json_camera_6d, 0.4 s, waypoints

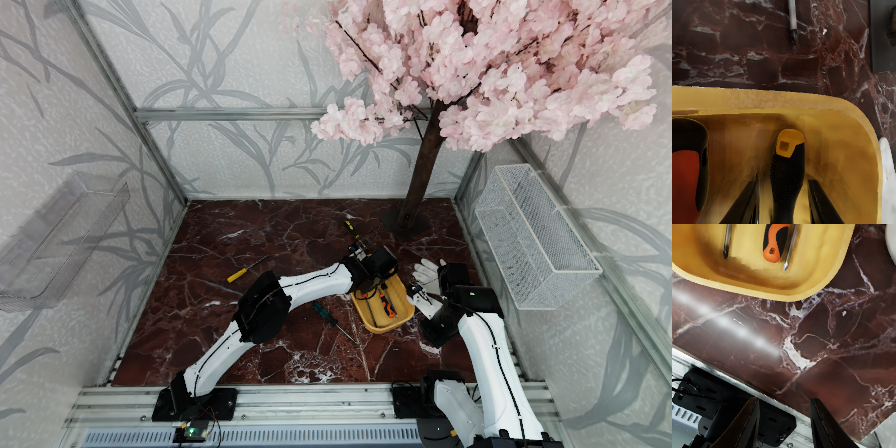R 248 279 749, -5 55 83, 83 -44 34, 36. L 132 169 960, 30 11 95, 79 -59 -18, 35. Camera 884, 0 -64 -77
{"right": {"position": [0.248, 0.279, 0.749], "rotation": [-0.559, -0.708, 0.431, 0.827, -0.444, 0.343], "gripper": 0.036}, "left": {"position": [0.132, 0.169, 0.960], "rotation": [-0.537, -0.801, 0.265, 0.789, -0.588, -0.177], "gripper": 0.035}}

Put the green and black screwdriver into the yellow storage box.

{"right": {"position": [0.242, 0.276, 0.750], "rotation": [-0.562, -0.708, 0.428, 0.826, -0.447, 0.344], "gripper": 0.040}, "left": {"position": [0.121, 0.129, 0.918], "rotation": [-0.519, -0.813, 0.263, 0.803, -0.569, -0.176], "gripper": 0.036}}
